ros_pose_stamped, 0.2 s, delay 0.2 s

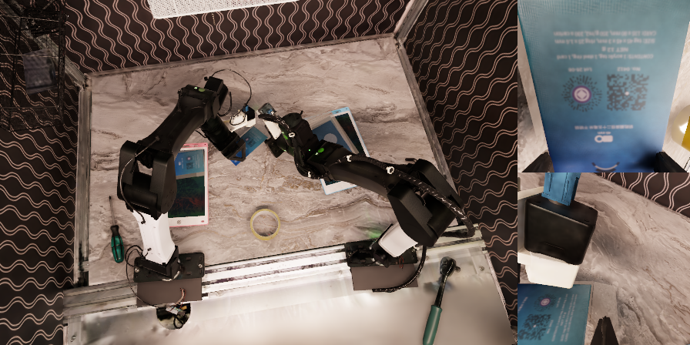R 369 -6 115, 68 47 -57, 62 -78 10, 0. L 318 97 77, -24 -38 -90, -73 -53 42, 75. Camera -25 36 918, 31 -1 -95, -7 -100 -2
right_pose: {position: {x: 0.3686, y: -0.0057, z: 0.1149}, orientation: {x: -0.829, y: -0.313, z: -0.449, w: 0.111}}
right_gripper: {position: 0.0000}
left_pose: {position: {x: 0.3176, y: 0.0967, z: 0.0768}, orientation: {x: 0.875, y: -0.426, z: -0.027, w: 0.227}}
left_gripper: {position: 0.0751}

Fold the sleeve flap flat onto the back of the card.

right_pose: {position: {x: 0.3606, y: -0.0176, z: 0.0880}, orientation: {x: -0.832, y: -0.307, z: -0.450, w: 0.108}}
left_pose: {position: {x: 0.3176, y: 0.0968, z: 0.0768}, orientation: {x: 0.875, y: -0.427, z: -0.027, w: 0.227}}
left_gripper: {position: 0.0618}
